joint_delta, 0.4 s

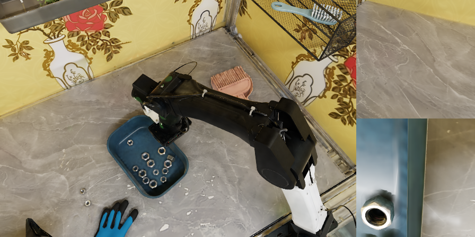R joints 26 125 105 -69 -4 12, 383 -110 75, -1 8 -100, 23 -97 -8, 5. L joints -2 75 3 61 -11 -10, 319 331 118, 96 17 -20, 20 -97 14, 90. Camera 124 -14 744, 41 -20 -89, -47 -88 -2

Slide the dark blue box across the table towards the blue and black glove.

R509521517498479475495
